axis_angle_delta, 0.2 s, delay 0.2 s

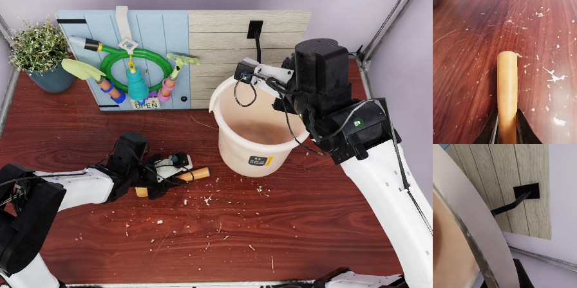R 403 -183 354, 84 3 -54, 53 -23 81, 13. L 301 37 23, 18 -75 -64, -97 -22 -1, 18. Camera -7 -7 861, 44 -6 -90, -2 -100 5

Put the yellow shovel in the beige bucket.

right position: 0.0 0.5 1.1; rotation: -0.10 -0.92 0.38 1.5; gripper: 0.0
left position: -0.2 0.0 -0.6; rotation: -0.24 0.54 -0.80 1.3; gripper: 0.0
